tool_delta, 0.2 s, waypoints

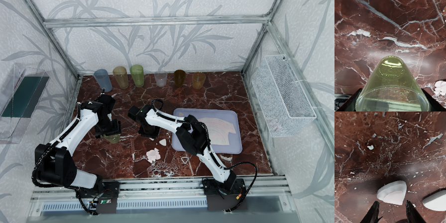R -97 934 396, 2 100 -2, 97 -2 -23, 37. L -286 840 366, 0 100 -1, 97 0 24, 72. Camera 963, -1 86 51, 100 1 0

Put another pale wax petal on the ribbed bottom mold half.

R500501488500500500503 L500500500500500500480
